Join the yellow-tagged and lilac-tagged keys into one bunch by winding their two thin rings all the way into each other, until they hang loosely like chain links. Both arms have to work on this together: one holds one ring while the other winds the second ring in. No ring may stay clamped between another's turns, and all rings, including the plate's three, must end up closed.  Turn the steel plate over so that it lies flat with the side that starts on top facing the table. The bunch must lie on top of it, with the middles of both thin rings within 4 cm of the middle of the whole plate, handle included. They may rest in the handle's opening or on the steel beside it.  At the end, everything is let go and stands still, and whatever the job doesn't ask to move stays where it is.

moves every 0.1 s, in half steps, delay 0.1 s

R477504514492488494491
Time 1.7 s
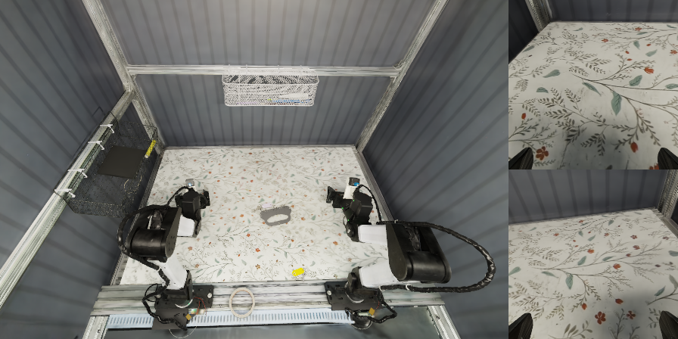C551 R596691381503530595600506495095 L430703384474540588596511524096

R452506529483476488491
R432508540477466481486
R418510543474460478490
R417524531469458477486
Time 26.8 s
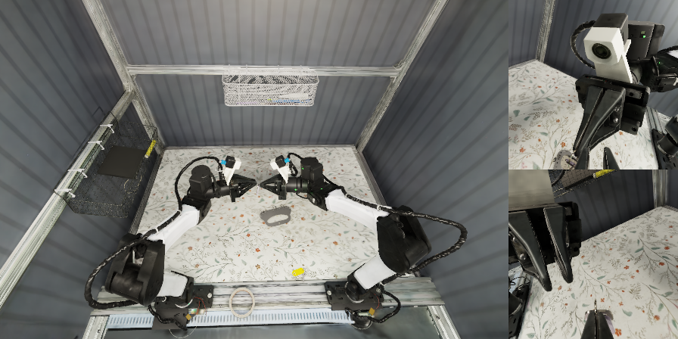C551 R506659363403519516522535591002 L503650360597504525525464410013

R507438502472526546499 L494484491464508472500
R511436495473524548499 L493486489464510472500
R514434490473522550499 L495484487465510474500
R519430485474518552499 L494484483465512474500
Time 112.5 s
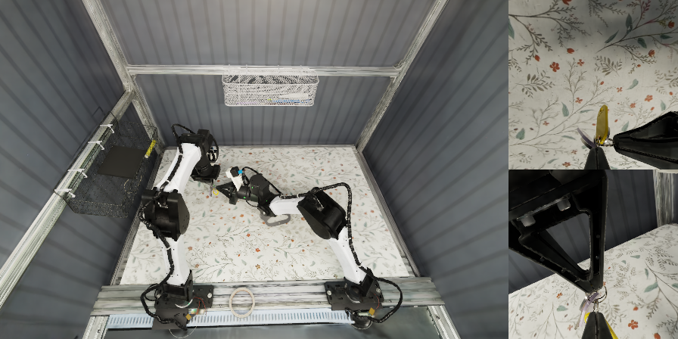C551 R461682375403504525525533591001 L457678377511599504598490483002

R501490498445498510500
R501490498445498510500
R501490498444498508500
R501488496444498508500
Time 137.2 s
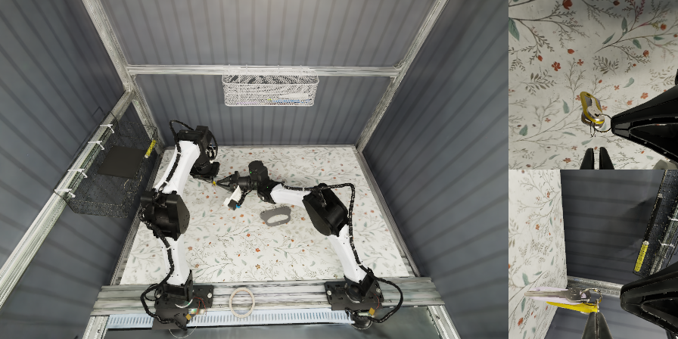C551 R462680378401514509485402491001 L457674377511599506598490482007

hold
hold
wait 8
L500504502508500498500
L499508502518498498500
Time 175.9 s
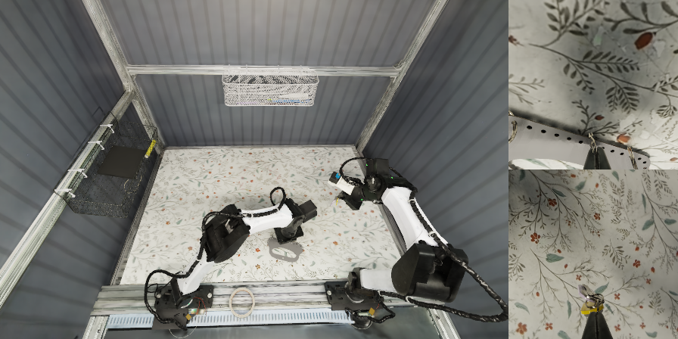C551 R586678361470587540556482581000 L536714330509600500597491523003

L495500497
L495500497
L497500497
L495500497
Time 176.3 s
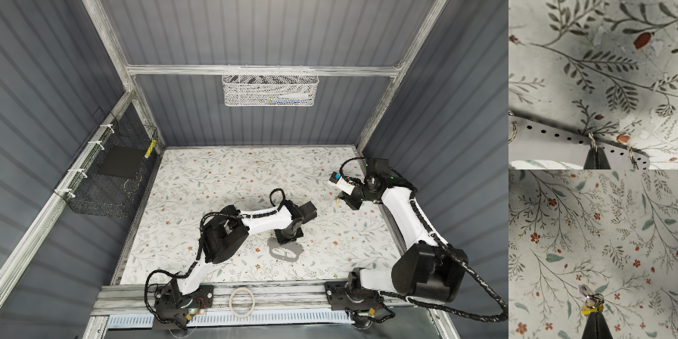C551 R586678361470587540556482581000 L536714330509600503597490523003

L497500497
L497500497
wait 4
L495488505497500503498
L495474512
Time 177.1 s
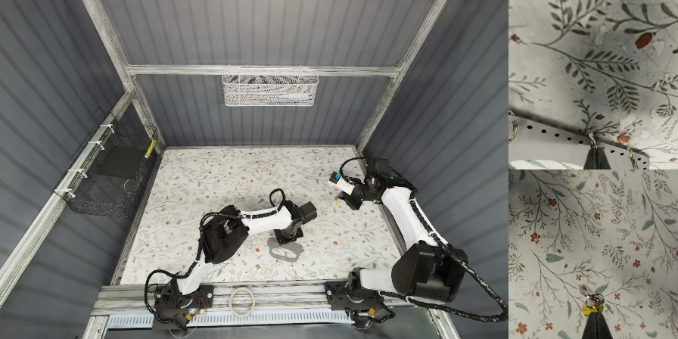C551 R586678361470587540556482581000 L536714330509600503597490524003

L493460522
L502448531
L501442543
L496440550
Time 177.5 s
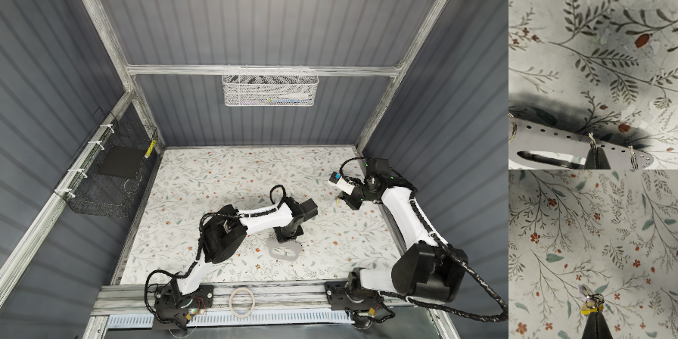C551 R586678361470587540556482581000 L535709331507600502597493524003

L493440555
L491444556
L489452554
L486462553495504503498
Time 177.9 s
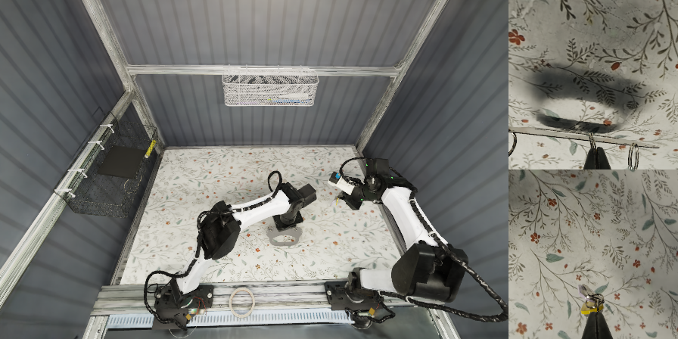C551 R586678361470587540556482581000 L534699339509600504596490526003

L486472551495504503498
L486476549495506503498
L486484543494506501498
L490490535494506501498
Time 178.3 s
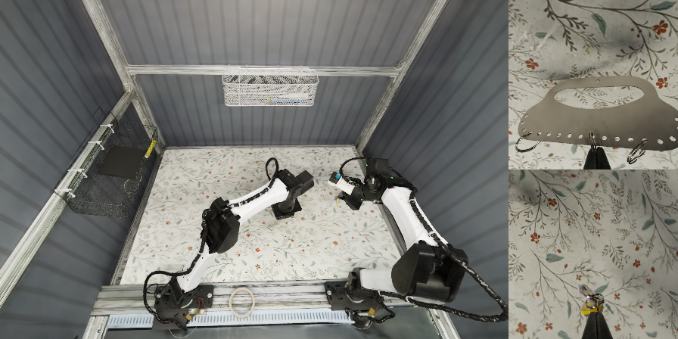C551 R586678361470587540556482581000 L532693346508600503596492526003

L493496529494506501498
L497500521496504499498
L499502519
L500500523
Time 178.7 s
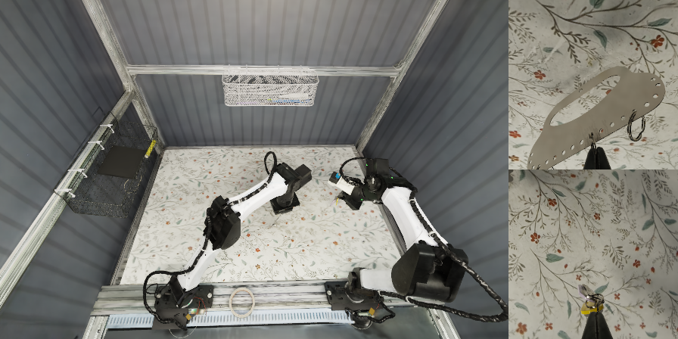C551 R586678361470587540556482581000 L530691351506600502597494525003

L502498526
L504498532
L501500527
L503504520
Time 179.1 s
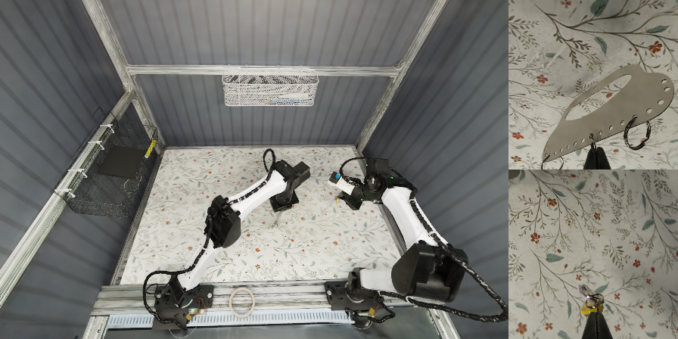C551 R586678361470587540556482581000 L530690353506600502597493525003

L503506514
L507504513
L507504513
L507504513
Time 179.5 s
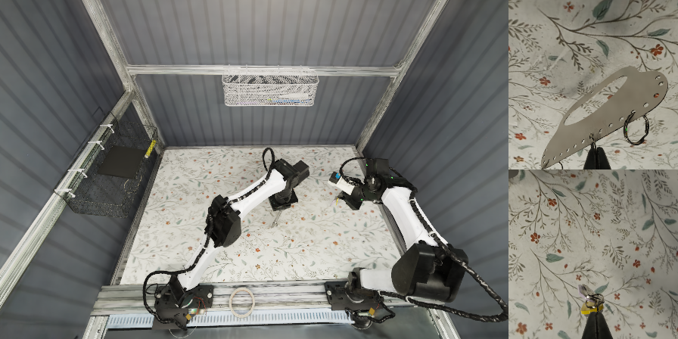C551 R586678361470587540556482581000 L529690354506600502597494525003

L507506513
L504504509
L503500505
L504498501
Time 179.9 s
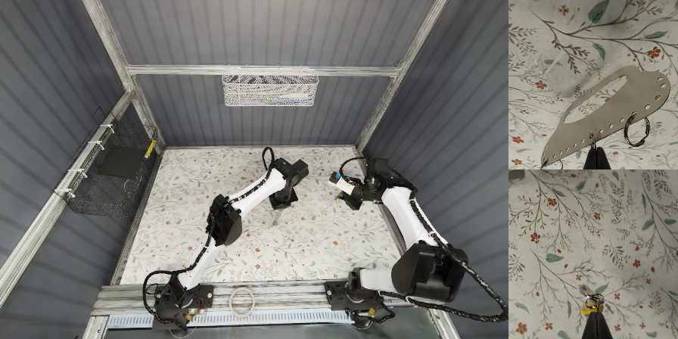C551 R586678361470587540556482581000 L530691355507600501597493524003

L504498501
L502498501
L502498501
hold
hold
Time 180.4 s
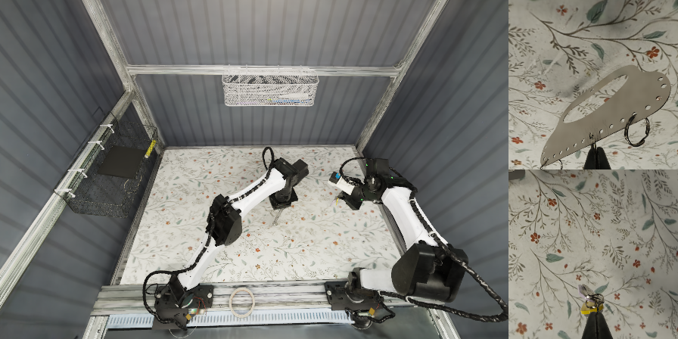C551 R586678361470587540556482581000 L530691355507600501597493524003

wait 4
L504506491
L508514483
L514518474
L519512470
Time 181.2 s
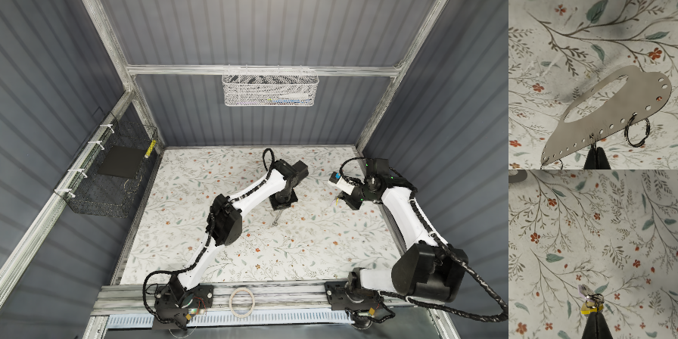C551 R586678361470587540556482581000 L530693355507600500597493524003

L526502463
L527498460
L523500459
L523500461503496497498
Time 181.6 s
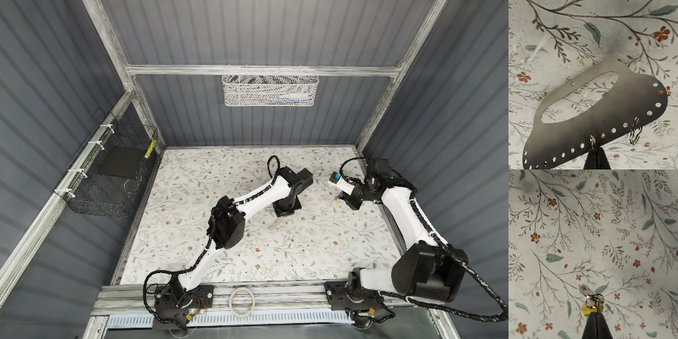C551 R586678361470587540556482581000 L534697349506600499597494522003

L523502461505496497498
L527504460505496495498
L527508460505496495498
L528510464507494494498
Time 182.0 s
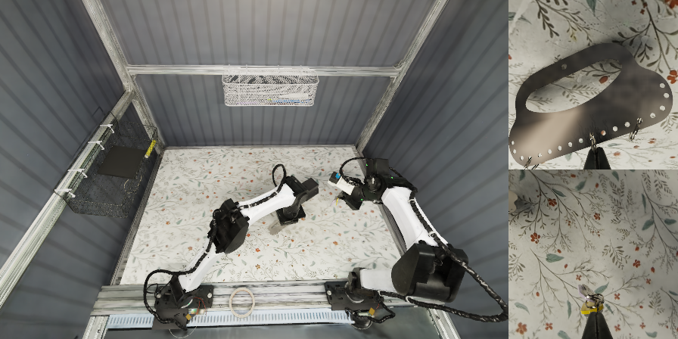C551 R586678361470587540556482581000 L537702342506600498597495522003

L525516469507494494498
L522518474507494496498
L517506485507494496498
L514504490507494496498
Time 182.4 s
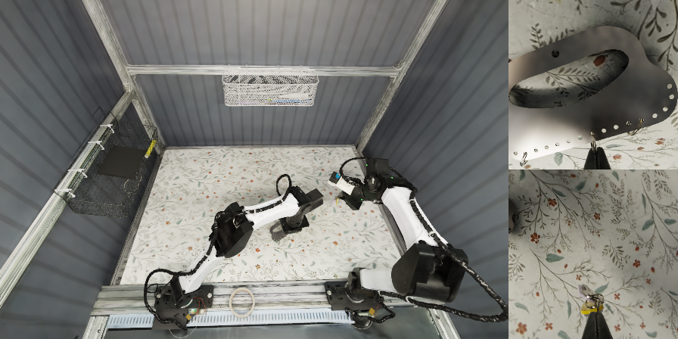C551 R586678361470587540556482581000 L541707336506600498597495522003

L510510491505494497498
L504514491506496499498
L504512493506496499498
L505506495506496499498
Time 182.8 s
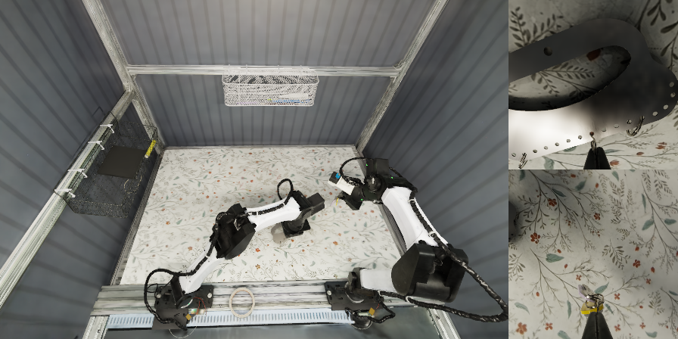C551 R586678361470587540556482581000 L542710335507600499597493523003

L505504497506496499498
L503502497
L500506494
L499510494
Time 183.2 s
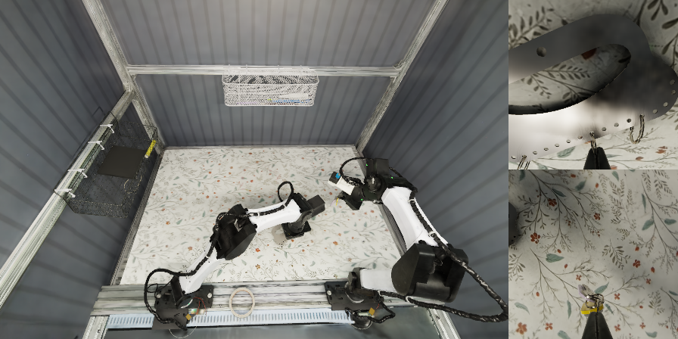C551 R586678361470587540556482581000 L543712334508600500597492523003

L499512494
L499506496
hold
L495502497
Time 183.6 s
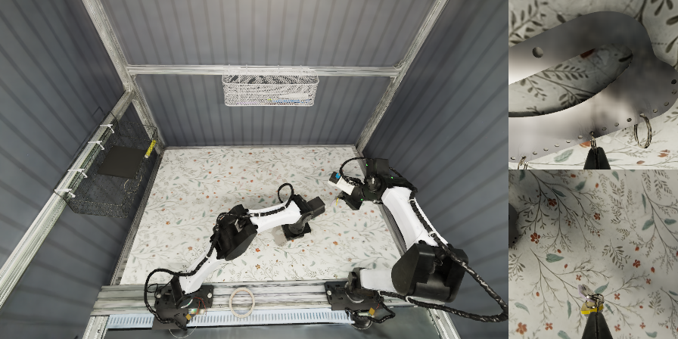C551 R586678361470587540556482581000 L544713334509600500597491523003

L493502498
L495500497
L496498499
L496498499
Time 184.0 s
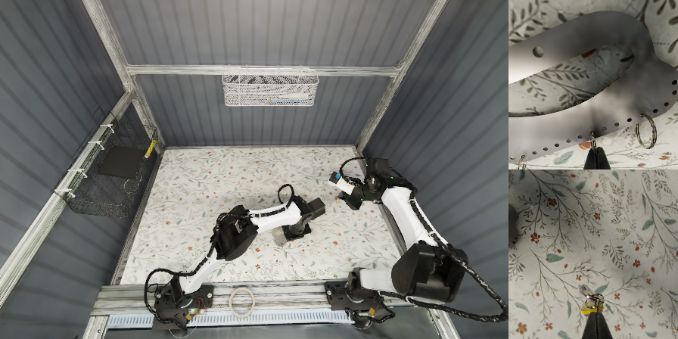C551 R586678361470587540556482581000 L544714334508600501597492524003

L496498499
L496498499
L498498499
hold
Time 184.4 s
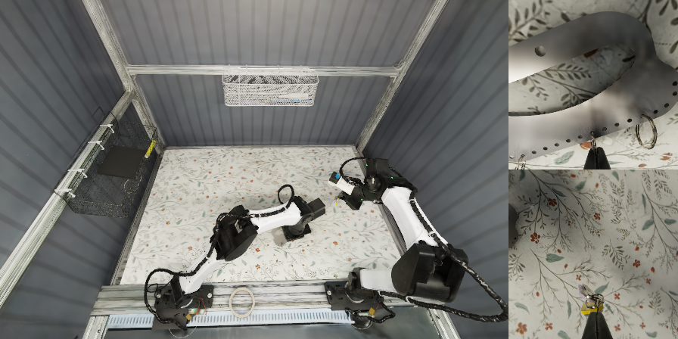C551 R586678361470587540556482581000 L543714333508600502597492524003

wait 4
L498498500500502500514
L498498499500502500511
L498498500500502500508
L502496500
L504494501
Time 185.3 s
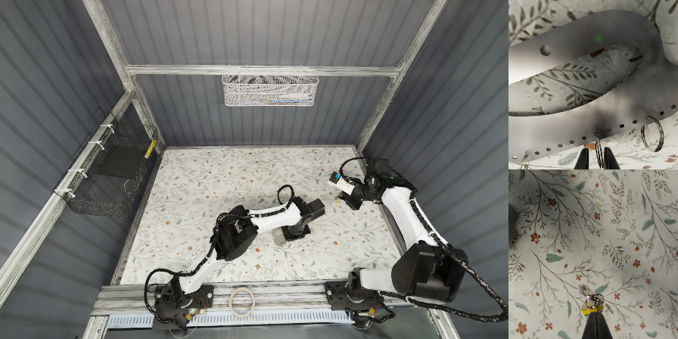C551 R586678361470587540556482581000 L543714333507600501597493525013

L504494501
L502490501500500498507
L500486500500500498507
L495468497500500498505
L490454494
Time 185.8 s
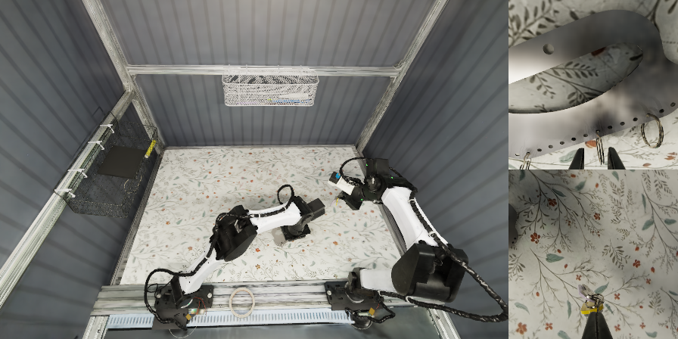C551 R586678361470587540556482581000 L542713333507600501597493525020

L478438503501502498500
L466432513
L452440531505504495500
L441452546509504494500
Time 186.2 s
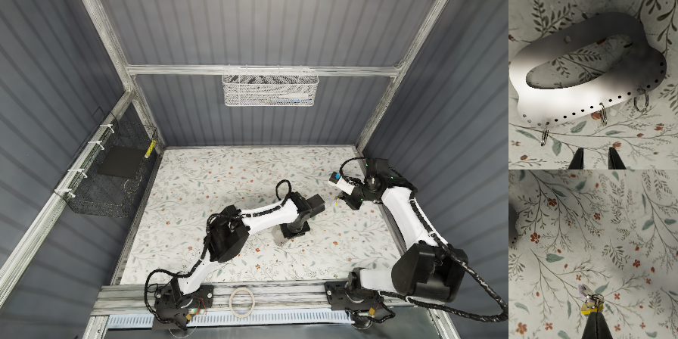C551 R586678361470587540556482581000 L540703332509600503597490523020

L439468552509504494500
L444474557513506493507
L449476558515508492507
L449474558516510492500
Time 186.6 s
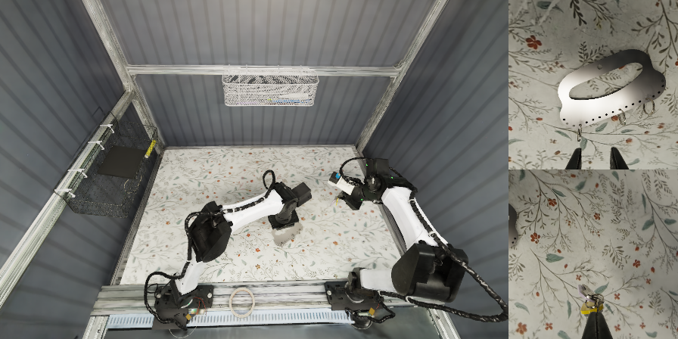C551 R586678361470587540556482581000 L529696339511599506597487522025

L445472561518510489500
L441470560520510491500
L440474556520508491500
R487504499498490499500 L439474554521510493505
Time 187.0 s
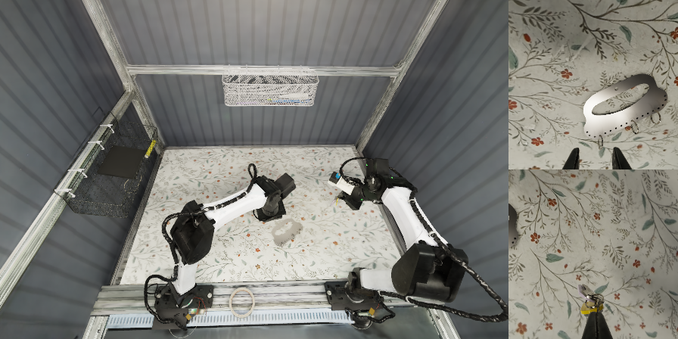C551 R586678361470587540556482581000 L518691346515598513597483519027

R475508498495478497500 L437476553523510492505
R468510496493472496500 L437478551523510494500
R459512494493466496500 L433480546524508496500
R458510490493464496500 L433478546526510496500
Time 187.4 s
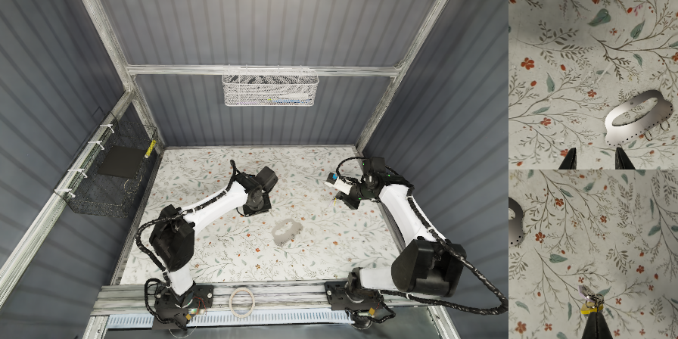C551 R584679361469587537551482585000 L507687350518596520597479515031

R458510490493464496500 L432482542526510498500
R458510490491462496500 L430482540527508499506
R458512488491462498500 L427484537529508499506
R459512486491462498500 L429484536527508501500
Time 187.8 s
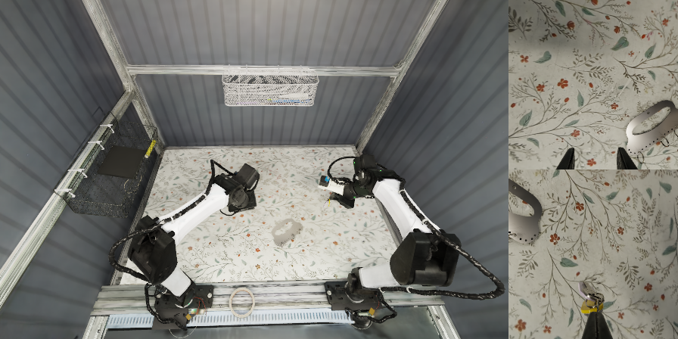C551 R578681361465590527533484593000 L492683354519594530597477511035

R456512482491462498500 L425486531530508503500
R454510481492460500500 L427486531530508505500
R456510480490462501500 L426492527530508505500
R457510478490462501500 L425492523531508509500
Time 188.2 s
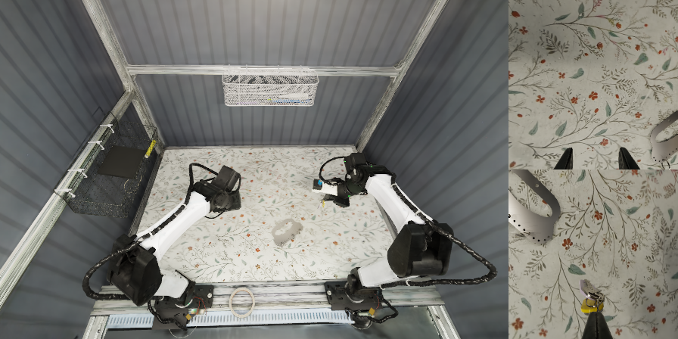C551 R572682360463591519515486598000 L478681355517590540597478507036

R455512476488462501500 L423494521532508511500
R454510474488462503500 L426492519532508511500
R456510474488462503500 L424494517533506515500
R458510471488460503500 L423498513533506516500
